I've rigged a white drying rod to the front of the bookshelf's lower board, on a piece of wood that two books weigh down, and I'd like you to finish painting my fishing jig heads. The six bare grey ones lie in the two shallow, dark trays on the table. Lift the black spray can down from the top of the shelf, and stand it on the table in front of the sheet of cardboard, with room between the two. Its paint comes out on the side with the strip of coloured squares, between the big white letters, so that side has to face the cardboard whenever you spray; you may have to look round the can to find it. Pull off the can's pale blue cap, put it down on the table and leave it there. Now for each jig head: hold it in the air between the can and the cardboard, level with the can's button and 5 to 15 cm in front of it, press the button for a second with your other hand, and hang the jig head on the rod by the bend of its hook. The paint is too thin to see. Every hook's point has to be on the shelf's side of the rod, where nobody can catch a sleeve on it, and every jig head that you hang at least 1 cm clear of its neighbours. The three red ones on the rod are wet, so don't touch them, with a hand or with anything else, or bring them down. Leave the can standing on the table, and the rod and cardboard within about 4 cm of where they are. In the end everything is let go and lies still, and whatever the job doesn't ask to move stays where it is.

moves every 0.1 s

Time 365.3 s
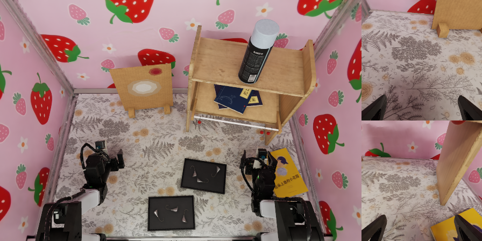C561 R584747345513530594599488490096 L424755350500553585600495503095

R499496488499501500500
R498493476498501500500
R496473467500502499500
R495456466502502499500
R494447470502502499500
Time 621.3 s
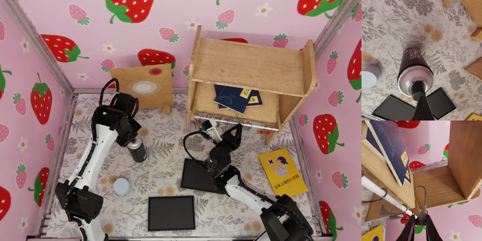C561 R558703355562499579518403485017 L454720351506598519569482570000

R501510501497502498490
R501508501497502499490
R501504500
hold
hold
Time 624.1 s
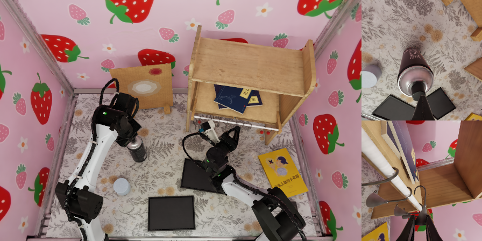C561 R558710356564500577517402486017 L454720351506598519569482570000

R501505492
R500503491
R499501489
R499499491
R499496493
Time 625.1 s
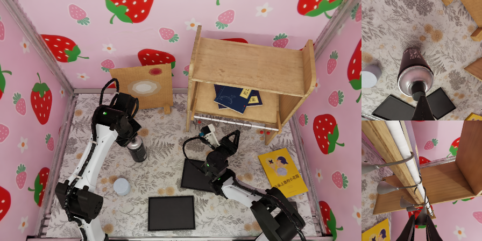C561 R558713353564500577516402487017 L454720351506598519569482570000

R500495498
R500495499
R500496500
R500498500
hold
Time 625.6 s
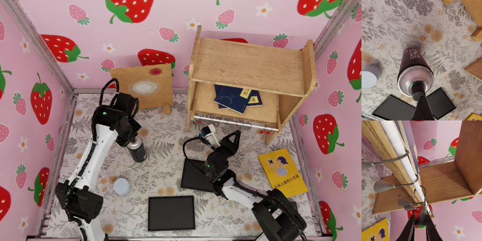C561 R558712352564500577516402487017 L454720351506598519569482570000

hold
R499499501 L498498491500500500540
R498499501 L495495483500500500540
R498499501500499500528 L492490470501500499527
R498499501500499500528 L489478463504499498500
R498499501500499500523 L491474470506499498500
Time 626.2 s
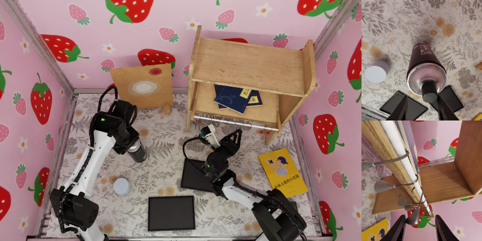C561 R558712352564500577516402487044 L452722342505599515569485571039

L492474469505500498500
R499499501 L491480467504500499500
L493487472
R498499495500501500500 L495488483
R497500490 L498489494503499499500
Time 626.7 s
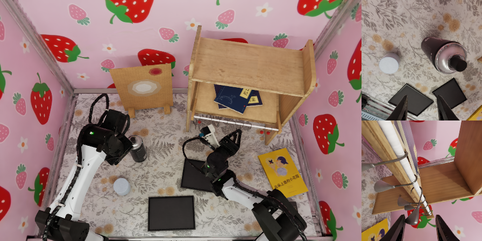C561 R557711352564500577516402486044 L449717333506598517569483570039

R495501483 L499493498
R495502478500502500500 L499494498
R495504475 L499494498
R494505475 L499494499
R501501472498502497500 L500494499
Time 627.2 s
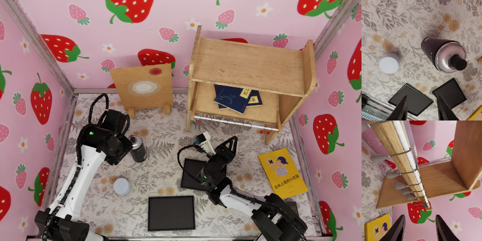C561 R552712344562499578515402487044 L449716332506598518569483571039

R508497470496501496500 L500495499
R511496478497502497500 L500496499
R515493485498502498500 L499498499
R516498491497502497500
R517501492495501495500
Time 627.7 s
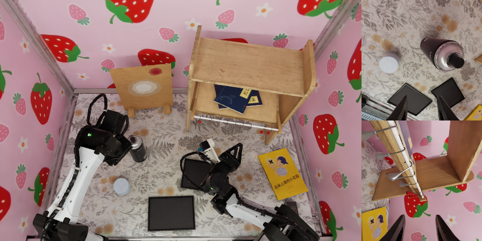C561 R556708336563499578515402487044 L449715332506598519568481571039

R516500493496501496500
R513502496496501496500
R511506498496501496500
R510507499496500496500
R510506499497500497500
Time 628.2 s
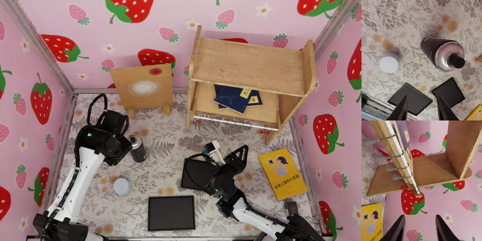C561 R560705333564500577513401489044 L449715332506598519568482571039

R511504499497500498500
R509504500497500498500
R506506501497500498500
R503508502497499497500
R501509503498499497500
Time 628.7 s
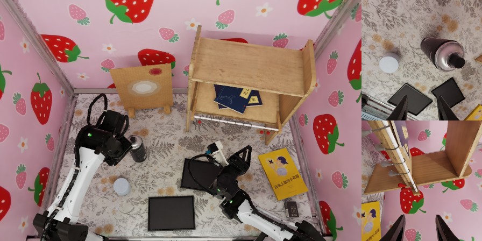C561 R562704332564500577513401490044 L449715332506598519568482571039

R502508503
R502507503
R501507504
R501507503
R500506502
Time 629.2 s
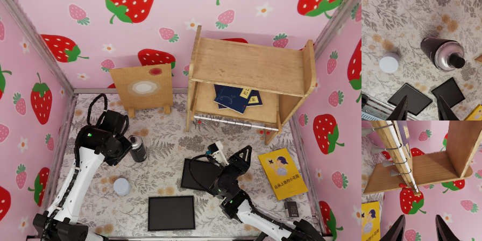C561 R563706332564500577511401490044 L449715332506598519568482571039

R500504501
hold
hold
hold
hold
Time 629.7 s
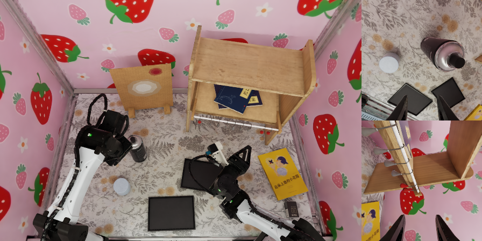C561 R563706333563500577511401491044 L449715332506598519568482571039

hold
hold
hold
hold
hold
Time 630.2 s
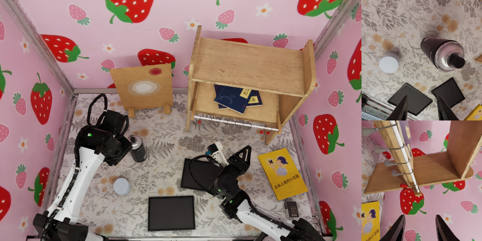C561 R563706333563500577511401491044 L449715332506598519568482571040

hold
hold
hold
hold
hold
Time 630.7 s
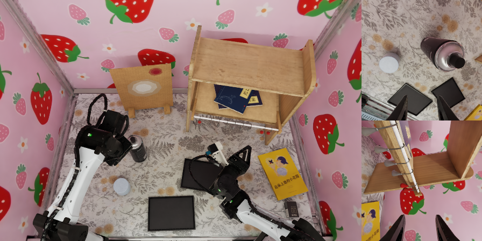C561 R563706333563500577511401491044 L449715332506598519568482571040

done
